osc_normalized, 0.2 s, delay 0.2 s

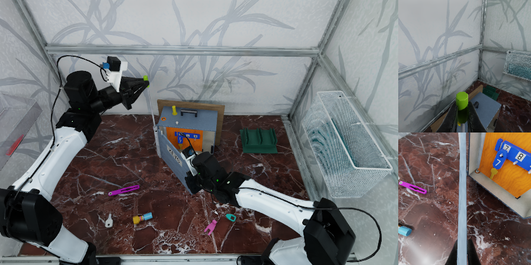R 277 -29 175, 59 47 -65, 62 -79 -1, 5. L 442 118 453, 62 -79 1, -79 -62 -1, 12. Camera -151 -43 902, 65 -2 -76, -1 -100 2

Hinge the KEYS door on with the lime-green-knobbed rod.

[0.006, 0.007, 0.017, -0.001, 0.013, -0.001, 1.00, 0.000, 0.000, 0.000, 0.000, 0.000, 0.000, 1.00]
